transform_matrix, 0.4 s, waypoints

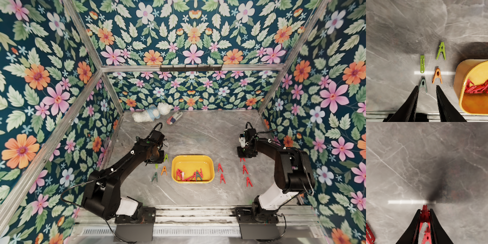R 326 -312 32, 23 -1 -97, 0 -100 1, 18. L 261 216 104, 19 1 -98, 1 -100 0, 32. Camera -109 54 904, 63 1 -77, 0 -100 -1
right matrix: 0.974 0.001 0.227 0.326 0.002 -1.000 -0.007 -0.312 0.227 0.008 -0.974 0.032; gripper: 0.018
left matrix: 0.982 0.009 0.187 0.261 0.008 -1.000 0.006 0.216 0.187 -0.004 -0.982 0.104; gripper: 0.032

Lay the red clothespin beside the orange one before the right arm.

right matrix: 0.979 0.005 0.203 0.335 0.004 -1.000 0.003 -0.316 0.203 -0.002 -0.979 0.020; gripper: 0.003
left matrix: 0.982 0.009 0.188 0.261 0.008 -1.000 0.006 0.216 0.188 -0.004 -0.982 0.105
